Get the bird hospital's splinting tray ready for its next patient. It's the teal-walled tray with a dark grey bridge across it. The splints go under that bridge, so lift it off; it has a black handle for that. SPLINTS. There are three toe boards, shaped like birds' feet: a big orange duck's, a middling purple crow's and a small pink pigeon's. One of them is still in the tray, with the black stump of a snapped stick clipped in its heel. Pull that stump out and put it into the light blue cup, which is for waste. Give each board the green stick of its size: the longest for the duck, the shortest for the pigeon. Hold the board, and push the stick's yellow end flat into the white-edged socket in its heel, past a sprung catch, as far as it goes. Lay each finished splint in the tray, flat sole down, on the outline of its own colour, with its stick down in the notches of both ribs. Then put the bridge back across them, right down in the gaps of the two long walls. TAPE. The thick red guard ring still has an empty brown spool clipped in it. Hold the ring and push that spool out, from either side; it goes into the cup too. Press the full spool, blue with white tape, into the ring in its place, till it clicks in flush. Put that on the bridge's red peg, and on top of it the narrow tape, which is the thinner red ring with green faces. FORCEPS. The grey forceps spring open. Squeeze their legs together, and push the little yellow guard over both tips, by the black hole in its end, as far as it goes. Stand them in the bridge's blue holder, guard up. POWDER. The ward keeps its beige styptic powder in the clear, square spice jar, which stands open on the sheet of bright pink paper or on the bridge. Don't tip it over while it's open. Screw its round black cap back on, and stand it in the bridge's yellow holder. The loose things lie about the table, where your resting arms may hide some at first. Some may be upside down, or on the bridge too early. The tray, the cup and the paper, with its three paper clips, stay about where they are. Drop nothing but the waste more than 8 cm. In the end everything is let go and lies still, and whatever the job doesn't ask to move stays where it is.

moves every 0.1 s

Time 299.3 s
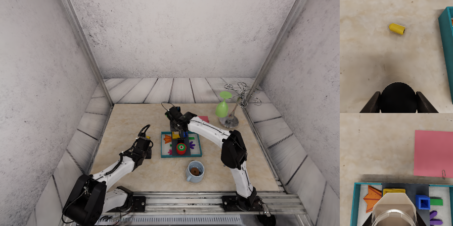C548 R516687389496583555600501506040 L464706357499579562600501501043

R497504498503504498490
R498502499503503499490
R500499500504503499490
R501497501504503499490
R502498501504503498490
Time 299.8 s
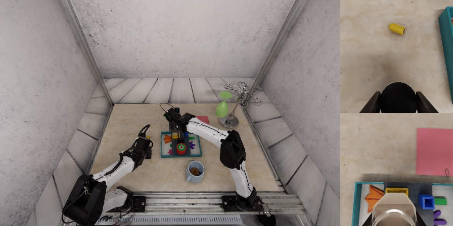C548 R515689389496583555600502505040 L464706357499579562600501501043

R502498500503503498490
R502498500503503498490
R502499500502502498490
hold
R502500500
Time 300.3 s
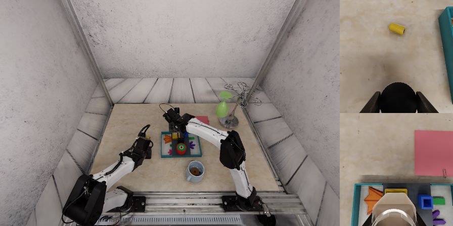C548 R515688389498582557600500503040 L464706357499579562600501501043

hold
hold
hold
hold
R500503499497500497490
R499505499495500495490
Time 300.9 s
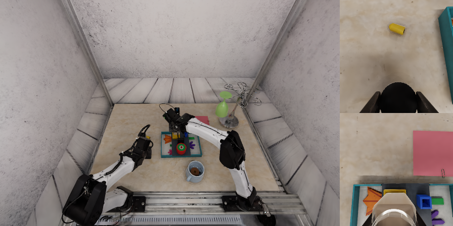C548 R515688389499582557600499503040 L464706357499579562600501501043

R499507499492500491490
R500509498490500489490
R503509495490499489490
R507511492491500490490
R510512490493500492490
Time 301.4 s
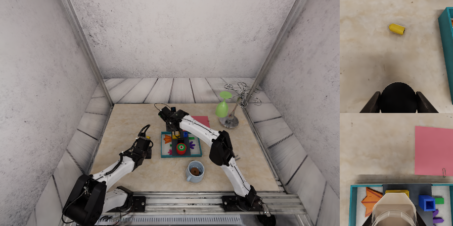C548 R513691390507586550600491503040 L465706357499579562600501501043

R508509493495500494490
R506508495497500496490
R504509497498500497490
R503508498
R502508498
R500509500
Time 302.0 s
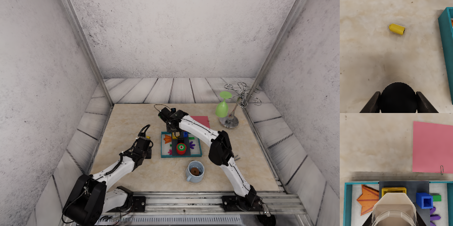C548 R514692390509587549599488503040 L465706357499579562600501501043

R499509501
R497508503499500499490
R496504504
R498500503501499501490
R499499502
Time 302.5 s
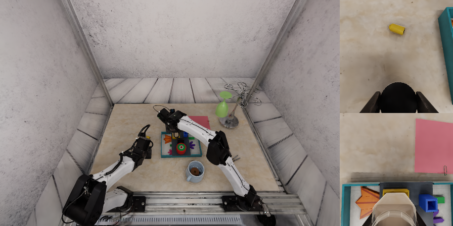C548 R513695390510587548599487503040 L465706357499579562600501501043

R501501500504500505490
R502498499507500508490
R501493500507500508490
R502494499507500508490
R503494499507500509490
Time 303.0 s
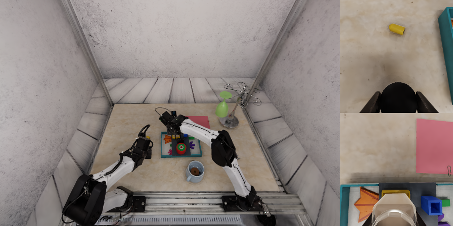C548 R514697389505584553600492503040 L465706357499579562600501501043

R503495498506500508490
R502496498505499507490
R503498499504499506490
R503499498503499505490
R502500499501499503490
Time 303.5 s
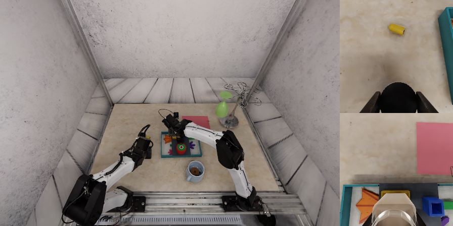C548 R514698388500581559600498502040 L465706357499579562600501501043

R502501499
R502501499
R502501499
R502501499
R502501499
R501501499
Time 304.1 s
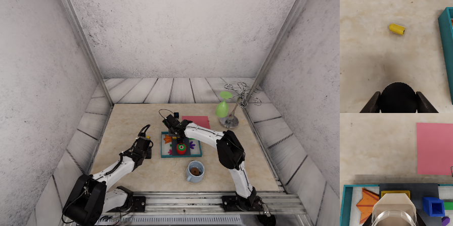C548 R515698388499581559600499502040 L465706357499579562600501501043

R500501498
R500501498
R500501498
R500501498
R500501498
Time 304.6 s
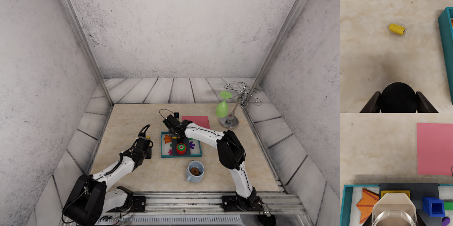C548 R515698388499580559600500503040 L465706357499579562600501501043

R500501498
R500501498
R500501498
R500501498
R500501498
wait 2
R501501499500501500522
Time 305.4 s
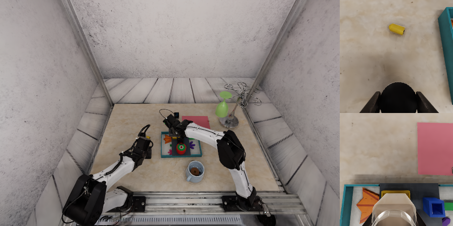C548 R515698388498581559600500503040 L465706357499579562600501501043

R501501499500501500522
R501501499500501500520
R501496503
R500495504
R500495504
